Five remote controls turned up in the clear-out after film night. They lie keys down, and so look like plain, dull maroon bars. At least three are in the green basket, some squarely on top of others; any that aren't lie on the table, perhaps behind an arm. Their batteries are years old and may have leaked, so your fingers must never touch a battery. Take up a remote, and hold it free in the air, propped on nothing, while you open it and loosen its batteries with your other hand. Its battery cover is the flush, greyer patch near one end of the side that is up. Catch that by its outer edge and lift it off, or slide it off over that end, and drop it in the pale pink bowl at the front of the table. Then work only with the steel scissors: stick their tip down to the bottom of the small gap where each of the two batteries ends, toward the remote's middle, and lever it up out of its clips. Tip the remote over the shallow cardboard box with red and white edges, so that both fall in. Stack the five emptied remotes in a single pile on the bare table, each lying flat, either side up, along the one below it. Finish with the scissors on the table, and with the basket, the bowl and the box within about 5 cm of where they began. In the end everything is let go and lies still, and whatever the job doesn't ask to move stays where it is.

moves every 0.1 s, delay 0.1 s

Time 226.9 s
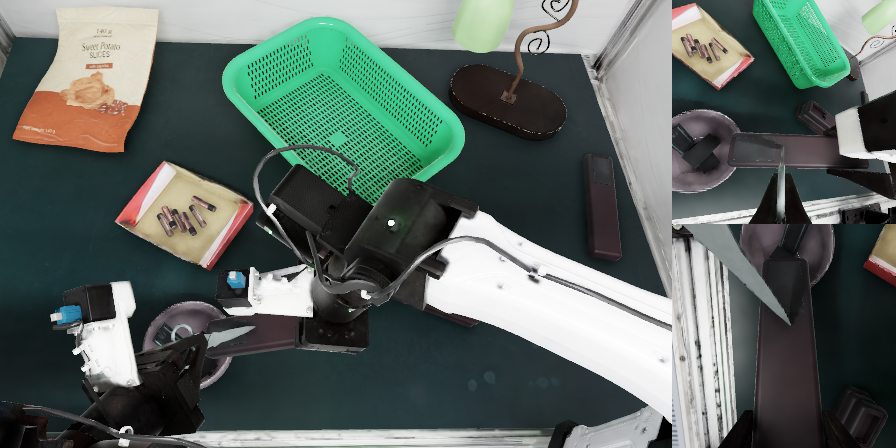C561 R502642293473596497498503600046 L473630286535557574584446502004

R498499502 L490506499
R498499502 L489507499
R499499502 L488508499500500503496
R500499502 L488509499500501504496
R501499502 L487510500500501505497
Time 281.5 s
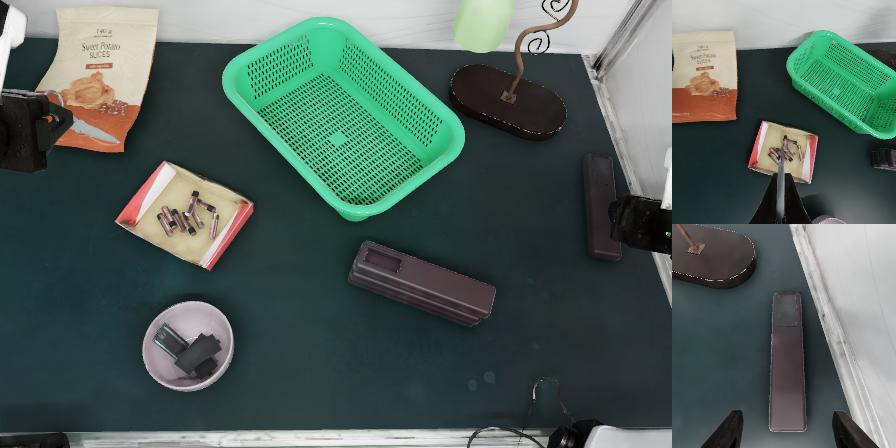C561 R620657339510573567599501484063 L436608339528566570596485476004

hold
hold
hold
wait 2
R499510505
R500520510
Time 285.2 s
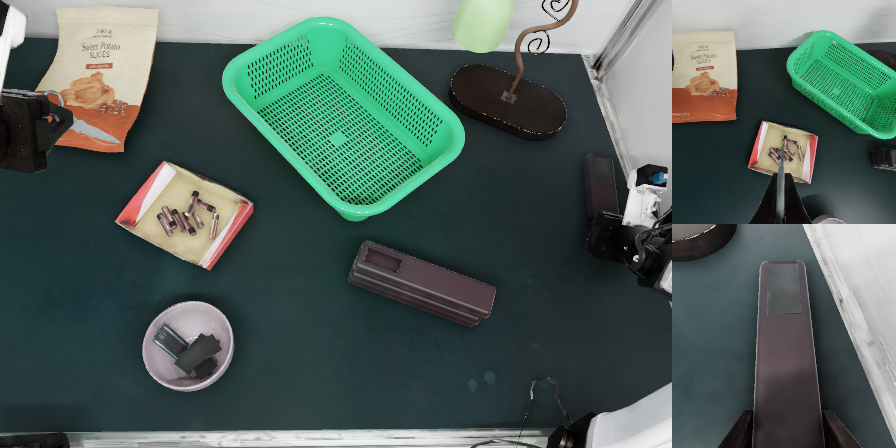C561 R622679346512572568598500483047 L436608339528566570596485476004

R499503498499500500460
R499503499
R499489498
R498474498
R497468497
R491459496499498499490
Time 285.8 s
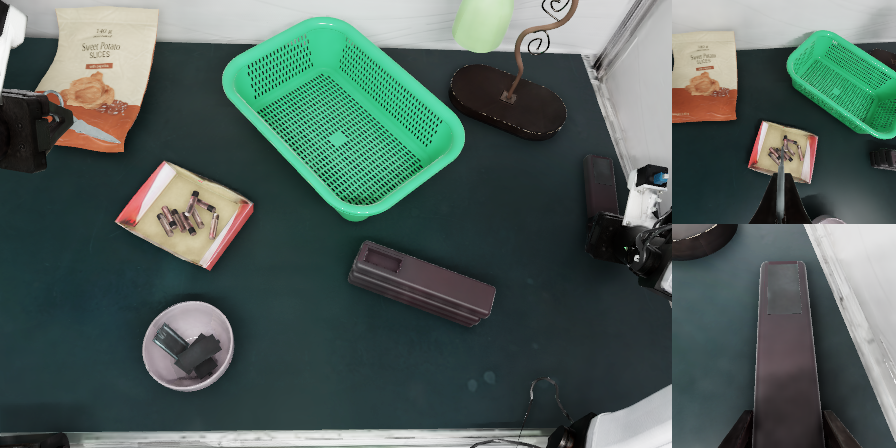C561 R621678344511573567598501483047 L436608339528566570596485476004

R486451498501496498490
R482449498502495497490
R478450496501489495490
R475454493499483494490
R471457489498480494490
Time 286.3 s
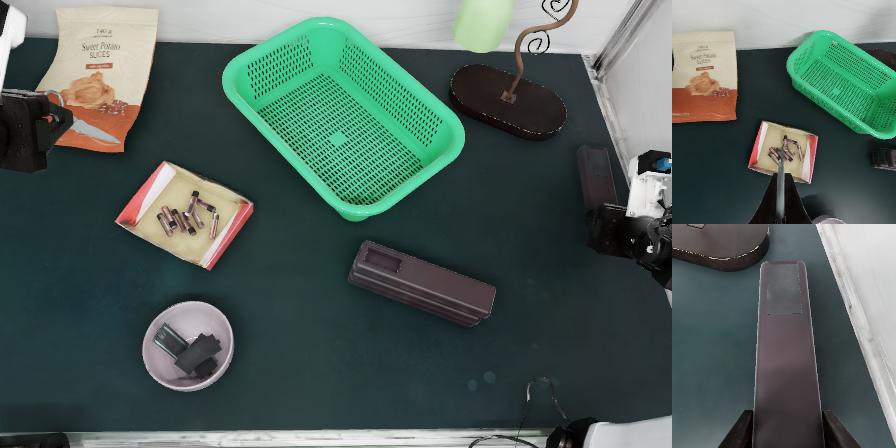C561 R613666341507575566599501489047 L436608339528566570596485476004

R467457488498479495490
R463457487498479495490
R473465491499484496490
R473465490500485496490
R472464488499485496490
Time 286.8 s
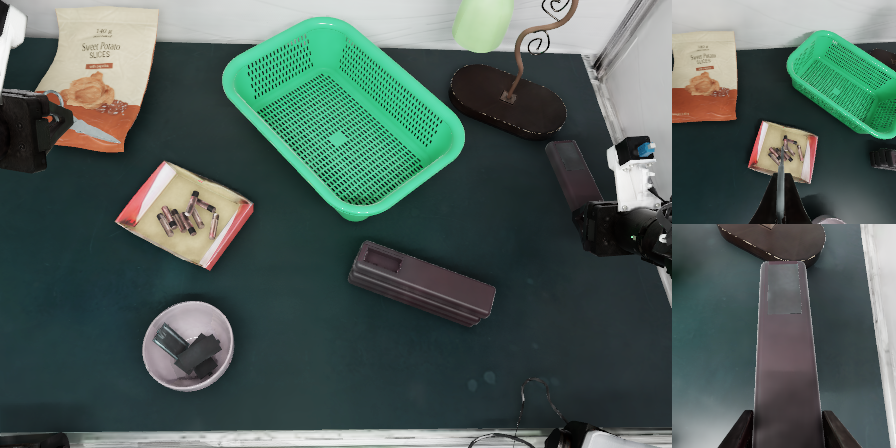C561 R603656337497578562600496509047 L436608339528566570596485476004

R466459487500483496490
R474461492502486496490
R474462490501486496490
R471464487500485497490
R466460484499482496490
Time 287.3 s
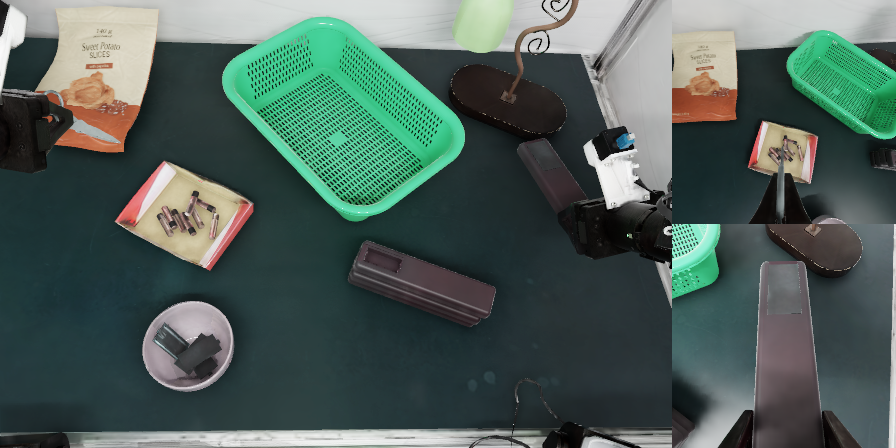C561 R592648333489581557596494527047 L436608339528566570596485476004

R475465487501486497490
R474466486501486497490
R470469483500485497490
R463465481499483496490
R462463480500482496490 L509502494496498498497
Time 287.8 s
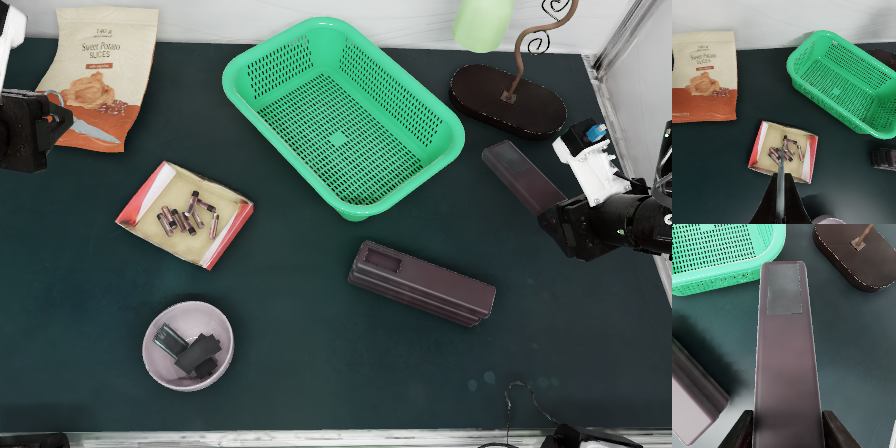C561 R580640328481584551589494545047 L436608339528566570596485476004

R464464478500483495490 L519505487493496496497
R467469477499484495490 L525507482490495496496
R466473476499484495490 L526509477489492496497
R466475476499484495490 L524511475488489496497
R467476477499484495490 L522512475488487497497
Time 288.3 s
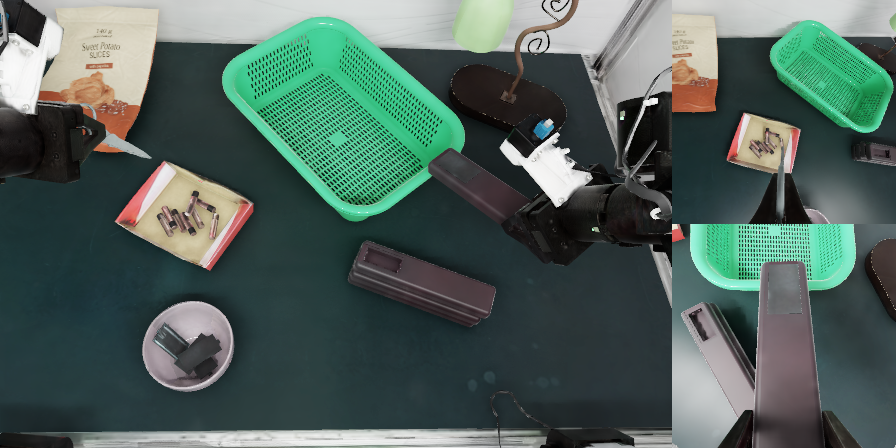C561 R564632322473587542576493565047 L447609334532569565595479476004

R467478477499484496490 L520514474489486498497
R466481478498485496490 L517517473489485498497
R468485478498486496490 L513518474490485499497
R467489478498486496490 L509518474492485499497
R468490479498487496490 L507517473494485499497
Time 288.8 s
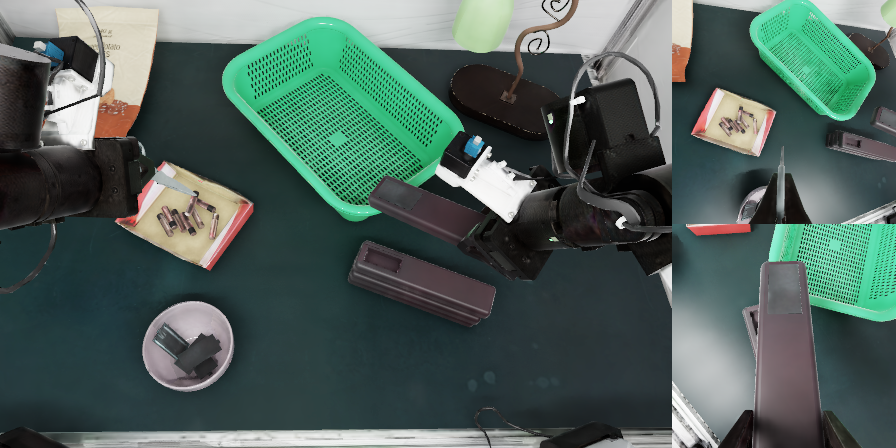C561 R548628315468590531557492582047 L460611324531573560595472485004

R467490480498487497490 L506517473495485500497
R467492482498488497490 L502515473497486499497
R467494482499488498490 L499514474499486499497
R465496481499488498490 L496515474500486499497
R478493487500492499490 L493511484500487500497
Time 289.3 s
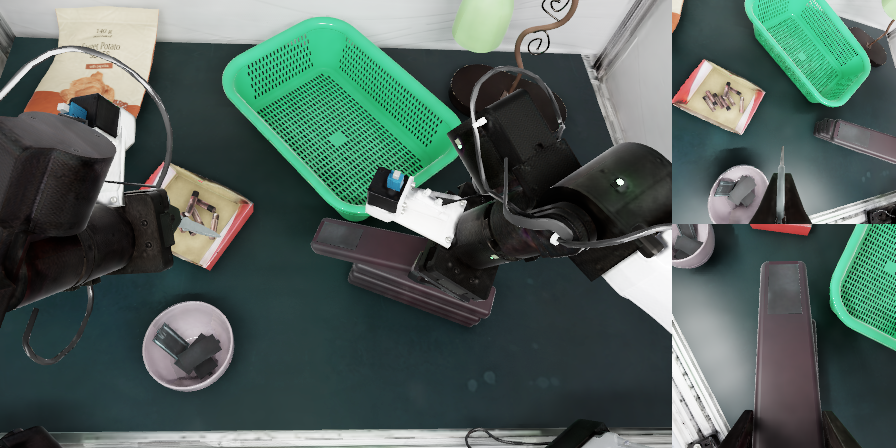C561 R532630307468593518538495593047 L467615311530573561594467493004

R476493489500492499490 L491511486501488500497
R473493489500491500490 L490512485501488499497
R465496485500488499490 L493513478502490499497
R474495487500491500490 L492509485502491499497
R474494489500490500490 L490509486503490499497
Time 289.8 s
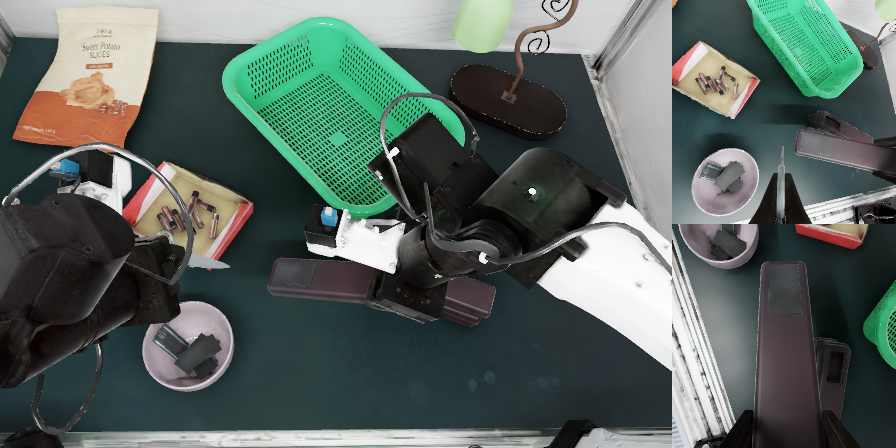C561 R520634301470595508522498598047 L469616302532570564592461497004

R470493490500487501490 L489512484503489498497
R470492491500487501490 L490512483504491498497
R468497485498485500490 L489511484505490494497
R469498485498486500490 L488510487506489492497
R474496487499488501490 L489509491506490494497
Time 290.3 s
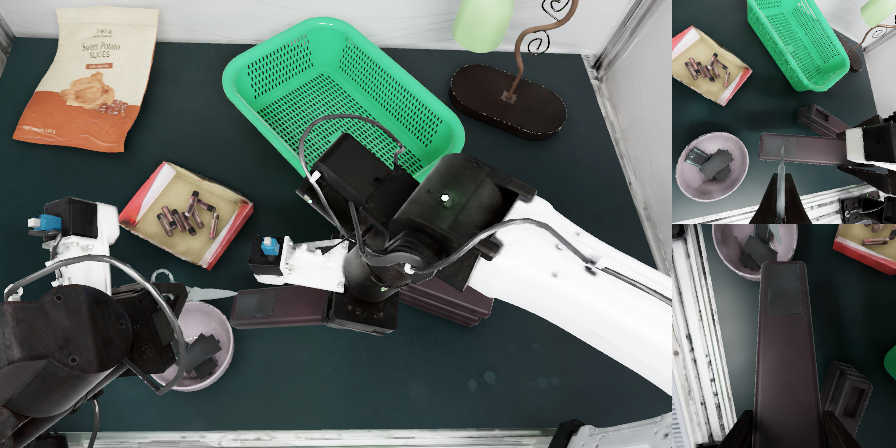C561 R508637297473596501508501600047 L470618293537565567588452498004

R482502489499491502490 L491507493505490495497
R489504493500495503490 L491507496505490498497
R490506495501497504490 L492510494504491500497
R493506495500498503490 L489509498504492502497
R495501496500498502490 L489511502504492503497
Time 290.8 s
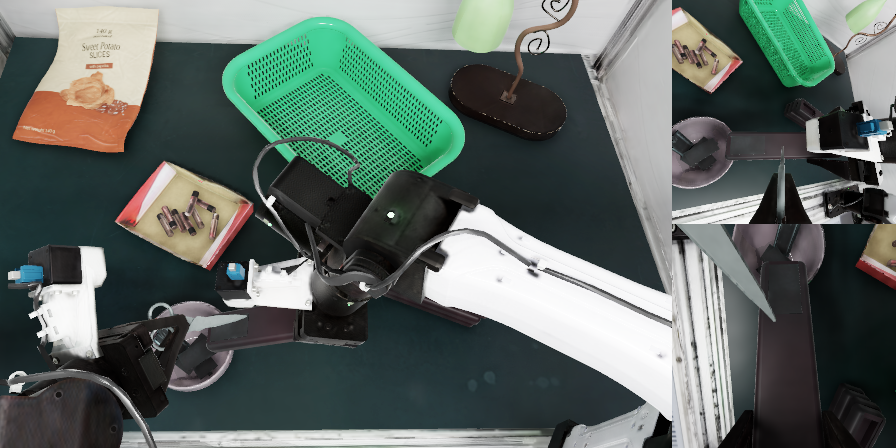C561 R502642294474596498500502600047 L471619286543558569582442498004

R496496498 L490513504504492505497
R497494498 L491515504504493506497
R499494498 L493513503504495506497
R500494498 L494514503504495506497
R500494498 L495514503504496506497
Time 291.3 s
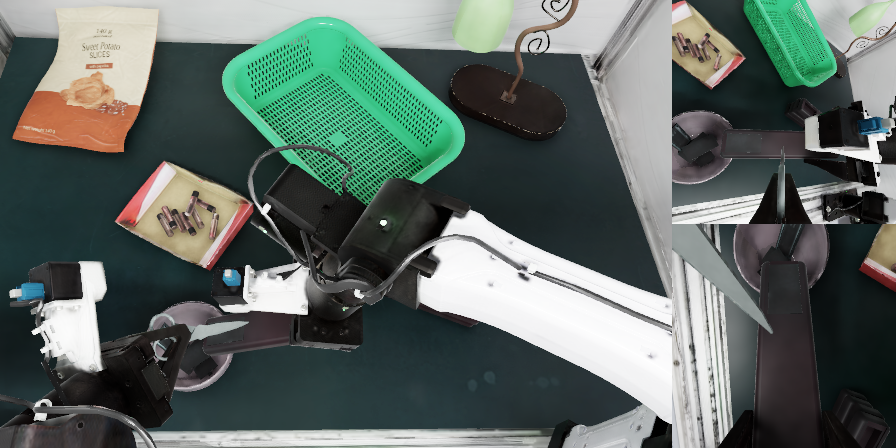C561 R501643294473596498499501600047 L471622285542558570581441501004

R500494498 L495513503504496506497
R500494498 L494510505504496506497
R500494498 L494506505504496505497
R500495499 L494505506505496505497
R500495499 L494505506505496505497
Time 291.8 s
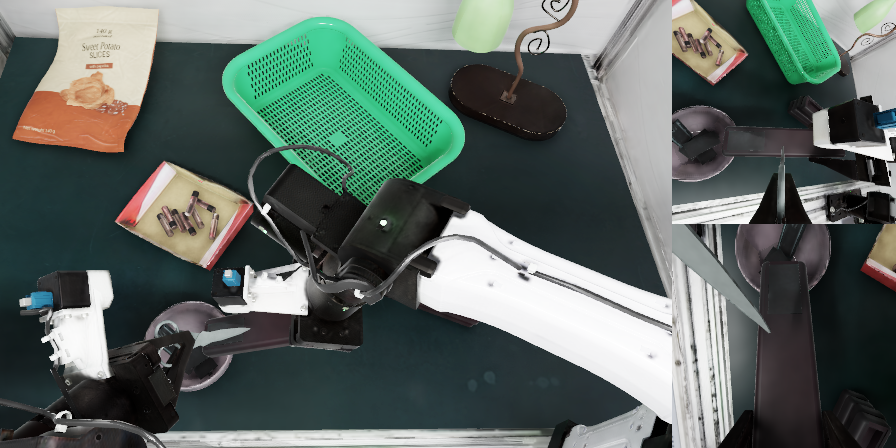C561 R501643294473596498499502600047 L471625285541559570581441502004

R500495500 L494505506505497506497
R500495500 L494505505504497506497
R500496500 L494504504504497505497
R500497500 L495502503503498504497
R500497500 L495502502502499503497
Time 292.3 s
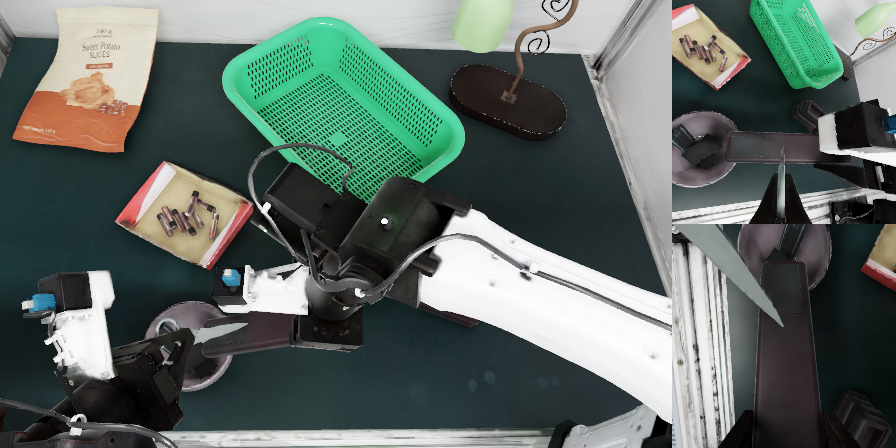C561 R501642294473596497498502600046 L471625286538557573582443502004

R500498500 L496501501
L498501501
hold
hold
hold
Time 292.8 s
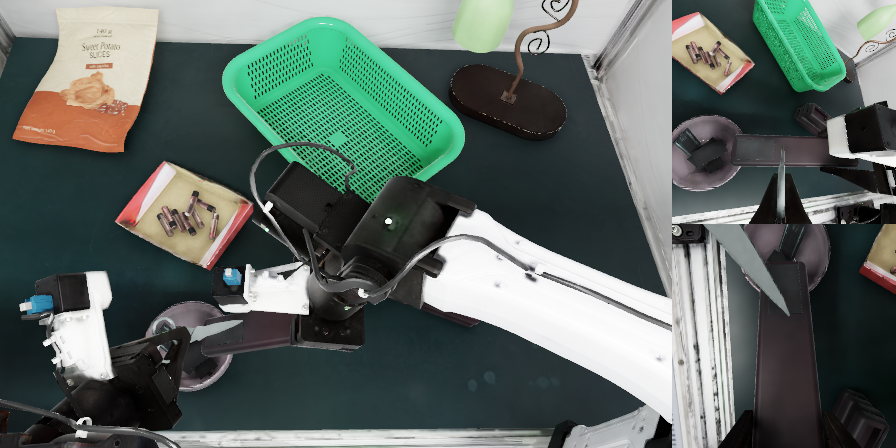C561 R501642293472596498498502600046 L470626286536557574584445502004

L501506497
L502510496
L502511496
L504508498
L506505499500499497497
L507505500500499496497
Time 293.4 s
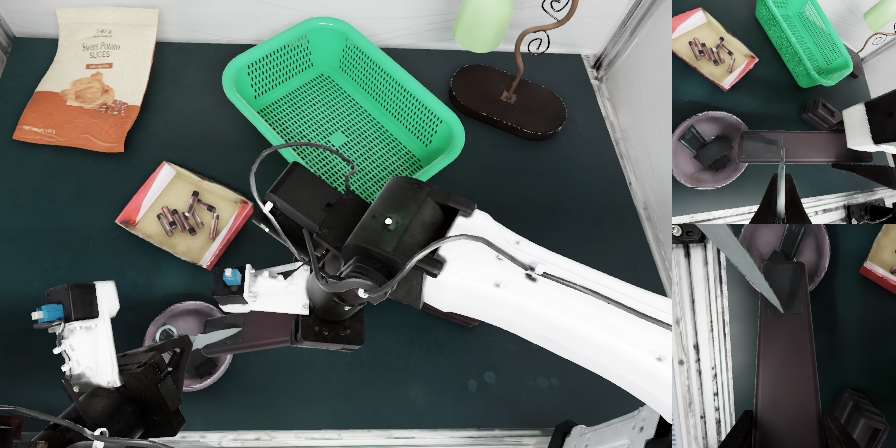C561 R501642293472596498498502600046 L470630285535558573585448501004

L507503500500499496497
L508503500500499496497
L508505499499499497497
L508505499499500497497
R498500500 L508505499498500497497
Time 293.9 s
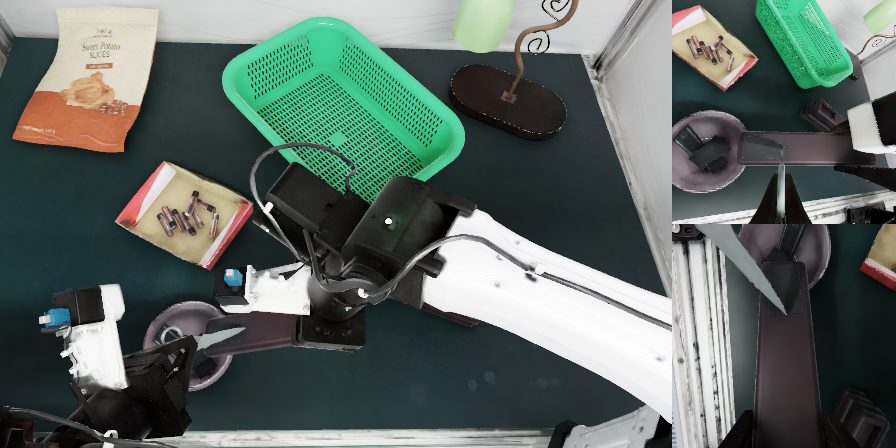C561 R501642293473596498499502600046 L471632286535557575585447501004

R497499500 L507504498
R496499500 L506503498
R496499500 L506503497
R496499500 L506502497
R496499500 L506502497
R496499500 L505502498
R496499500 L505502498
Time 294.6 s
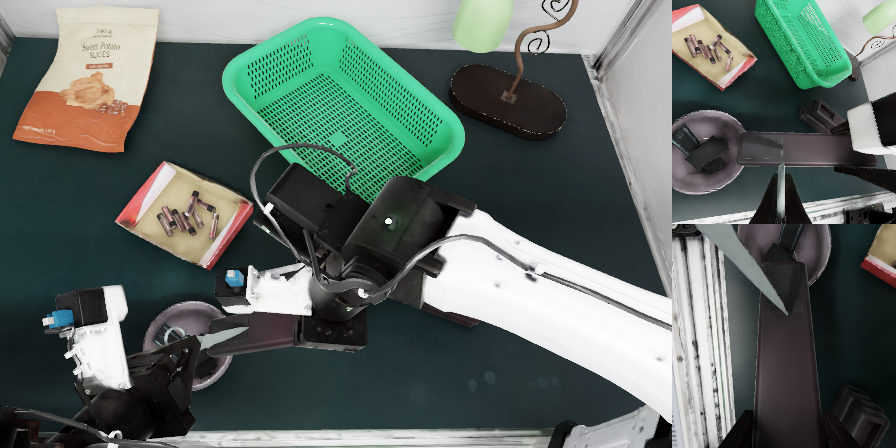C561 R502642293474597498499502600046 L471632286535556575584446501004

R495499501 L505502497
R495499501 L504502497
R495499501 L503502498
R495499501 L502501499
R495499501 L502501498
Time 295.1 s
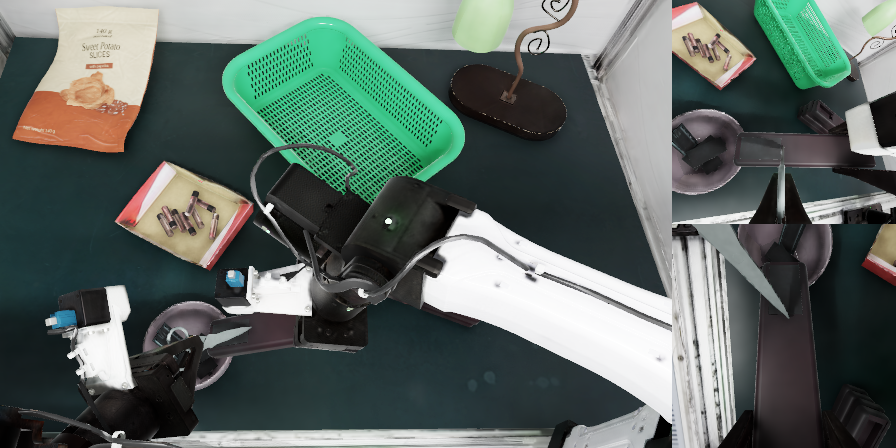C561 R502642293474597498499502600046 L472632286535556575584445502004

R495499501 L501501498
R496499501 L501502498
R496499501 L498503498
R496499501 L495504497
R496499501 L493504498
R496499501 L491505498
R497499501 L491506498
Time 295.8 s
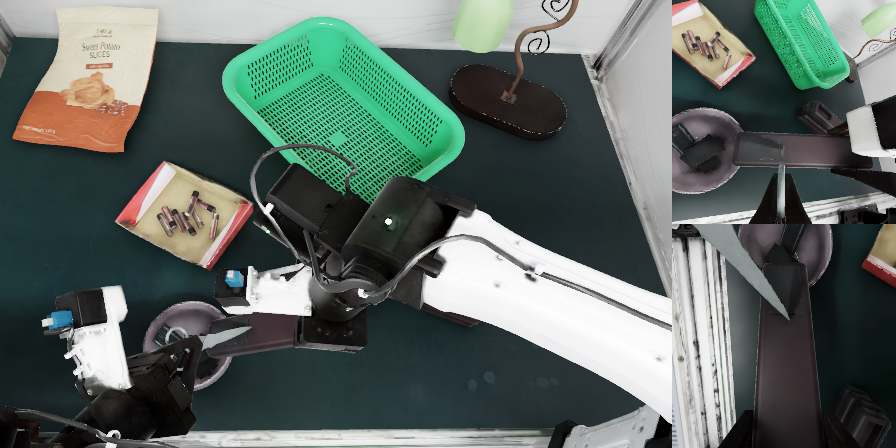C561 R502642293474596498498502600046 L472632286536556575582443503004

R498499501 L490507498500501503497
R498499501 L490508498500501504497
L489509497500501505497
L488510497500502505497
L487511497500502506497
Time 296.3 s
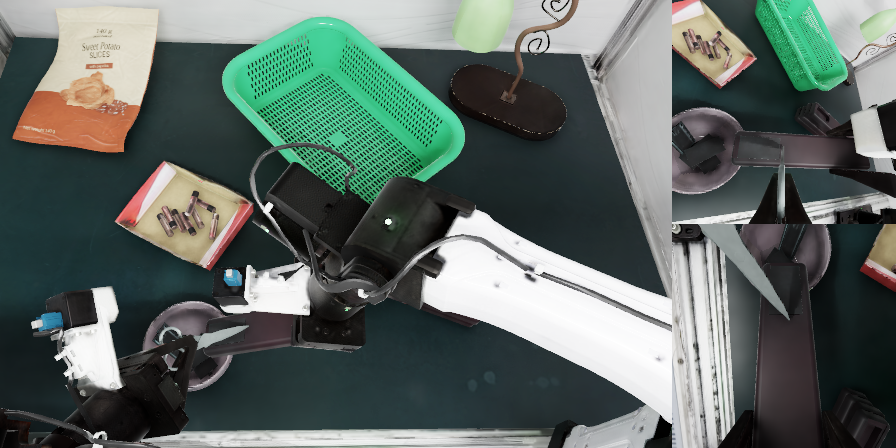C561 R501642293472596498498502600046 L470632286537554575580440503004

L485511498500502507497
L485512498500502508497
L486512498500502508497
R502500501 L487512498500502509497
R503500500 L489512498500502510497
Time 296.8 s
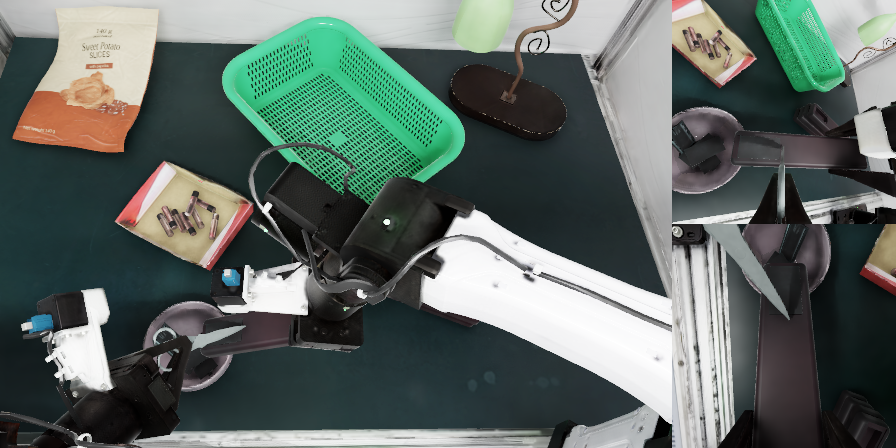C561 R500642293472596498498502600046 L469632286539553575578438504004

R503500500 L489511498500502510497
R503500500 L489511498500502510497
R503500500 L489511498500502510496
R503500501 L489511498500502509497
R503500501 L490510498499502509497
R502500500 L490510498499502509496
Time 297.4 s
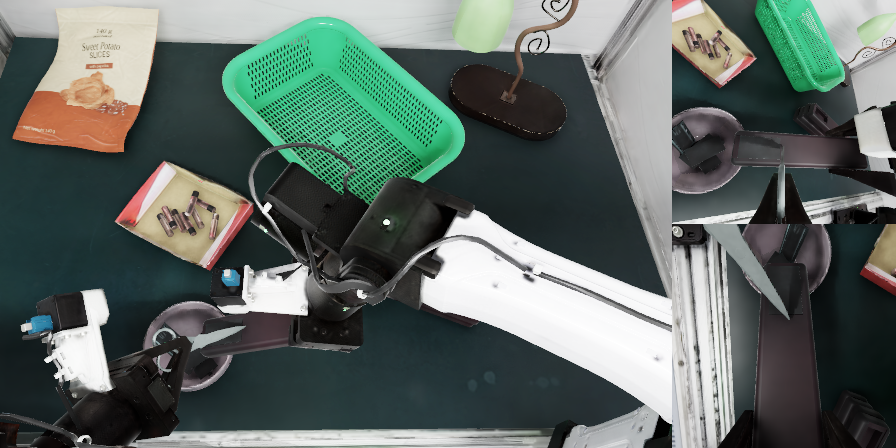C561 R500642293472596498498502600046 L469632286539553575578438503004

R502500500 L490510498499502509497
R502500501 L488511498499502509497
R502500501 L486511498499502508496
R502500501 L485511499500501507496
R503500500 L486508500500501505496
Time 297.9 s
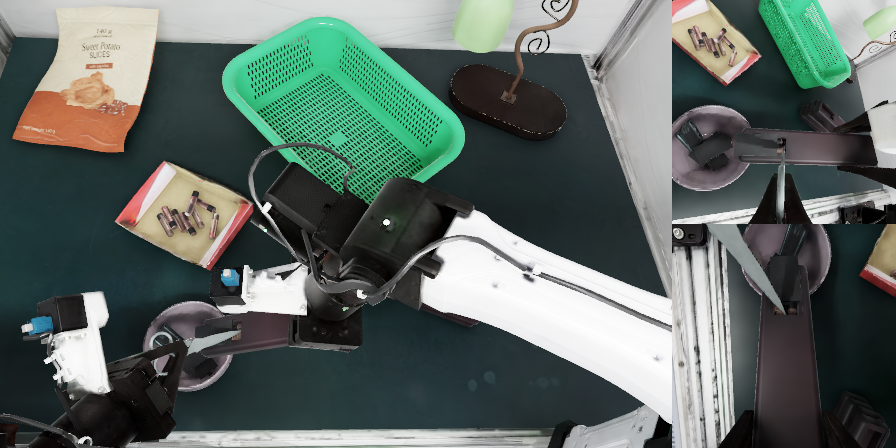C561 R500642293471596498498502600046 L468634285538555574580440503004

R506501500 L485506501501500505496
R506501500 L484507502501500506496
R506501500 L485507502502499507496
R506501501 L486507502502499508496
R506501501 L486506503502499508496
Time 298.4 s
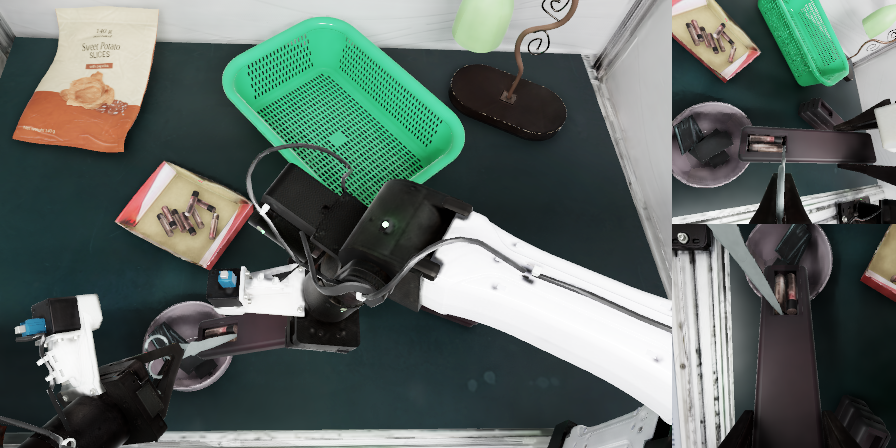C561 R499642293470595497497502600046 L467635284541555573578438502004

R506501502 L486506503502499508496
R505501502 L486506504502499509496
R505501502 L486506503502499509496
R505501501 L486506503502499508496
R505501501 L487506503502499508496
R505501501 L495500503502499508496
R505501501 L503495503502499508496
R504500501 L506490503502499508496
R503500501 L508486503502499507497
L501481504502499504496
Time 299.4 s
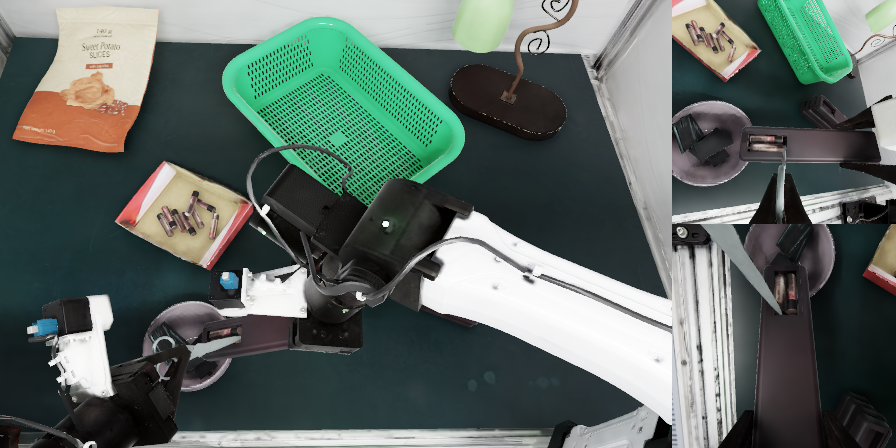C561 R500642293472596497497502600046 L469635284538557573582442502004

L496476504
L491471505503499499496
L489468505503498498496
R500495500 L488459509504498498496
R497489498 L491445513504497494496
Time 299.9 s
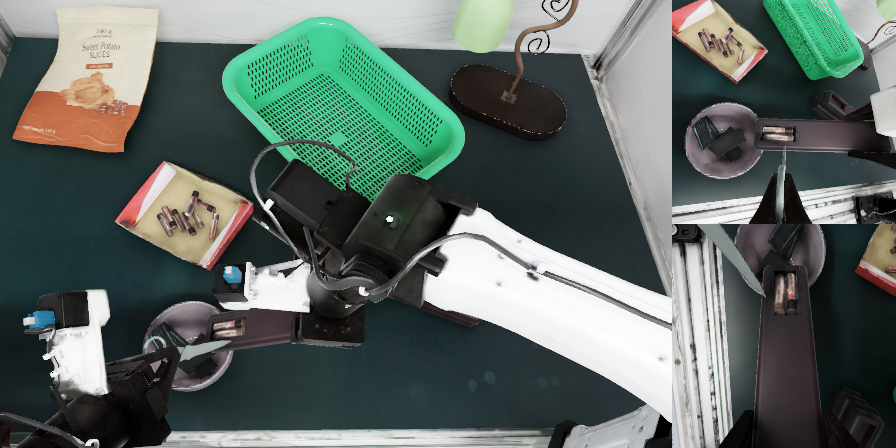C561 R501641295472596500499500600046 L466632283534563570587451501004

R493487499498499502490 L494442519505498492496
R492490502497500502490 L495448523506499494497
R493498503497502502490 L497457523507502496496
R492503502496503502490 L502458523508506497496
R490506502496503503490 L506456523509507495497
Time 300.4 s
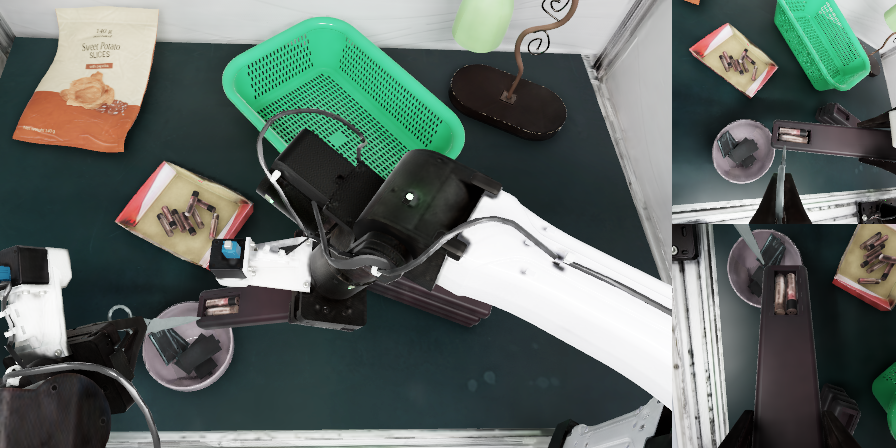C561 R500634298468595504502497600046 L459623288528567569590457505004

R488505504496503504490 L508454524510508493496
R485505507497503505490 L509455525511508493497
R483505508497503506490 L509455527512508493497
R480507510497504507490 L510457529513509494497
R478509511497504507490 L510459532514509495496
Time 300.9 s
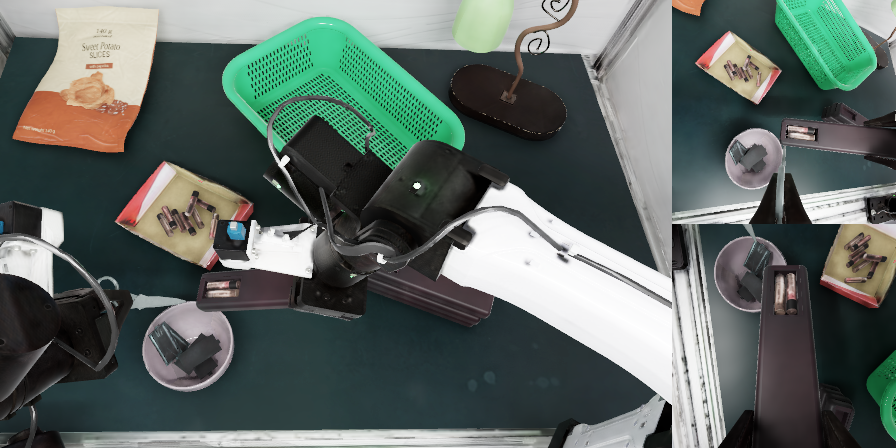C561 R500633301466594506507496600046 L456620293529570565592461501004

R476512513497505508490 L509461537515510497497
R475514515497505509490 L508461540516511498497
R473518519498506511490 L506461547518513499497
R472524522498508512490 L505462553520514501497
R471533525498509513490 L504465558521516504496
